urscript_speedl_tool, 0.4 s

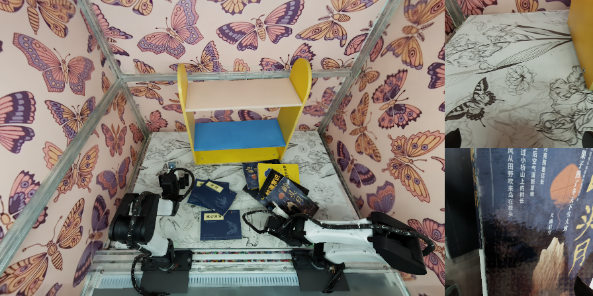R 288 841 301, 27 66 70, 58 -69 43, 85. L -255 804 498, -16 40 90, 99 11 13, 94. Camera 883, -1 77 64, 100 2 0

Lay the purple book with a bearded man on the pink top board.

speedl(in_tool([-0.008, 0.048, 0.033, 0.01, 0.00, -0.03]), a=5) # right
rq_move(25) # right
speedl(in_tool([0.000, 0.000, 0.000, 0.00, 0.00, 0.00]), a=5) # left
rq_move(0) # left
